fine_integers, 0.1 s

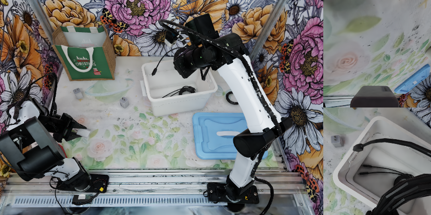R 352 -47 350, 51 40 -76, 73 -67 14, 16. L 181 333 108, 22 -60 -77, 78 -37 51, 34. Camera -162 -7 844, 55 2 -83, 6 -100 2
35231,-4691,34969,-25408,-11945,-10099,1609,18081,33345,10826,21505,11750,-1267,3375

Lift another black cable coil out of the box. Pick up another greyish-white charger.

32593,-2352,35233,-25201,-11098,-9775,0,18094,33357,10821,21509,11748,-1257,0
